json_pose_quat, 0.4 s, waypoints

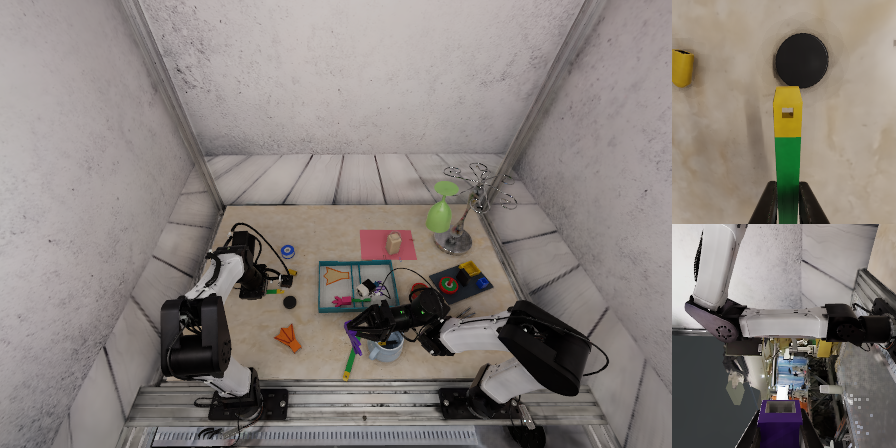R 120 36 225, -24 97 10, -4 9 -100, 23. L 297 305 81, 17 -12 -98, -99 1 -17, 12. Camera -144 76 886, 67 0 -74, 0 -100 0
{"right": {"position": [0.120, 0.036, 0.225], "rotation": [0.735, -0.667, -0.075, 0.095], "gripper": 0.023}, "left": {"position": [0.297, 0.305, 0.081], "rotation": [0.018, -0.695, 0.711, -0.103], "gripper": 0.012}}

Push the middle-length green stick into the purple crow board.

{"right": {"position": [0.120, 0.036, 0.223], "rotation": [0.735, -0.667, -0.076, 0.097], "gripper": 0.000}, "left": {"position": [0.269, 0.231, 0.138], "rotation": [0.072, -0.541, 0.772, -0.325], "gripper": 0.000}}
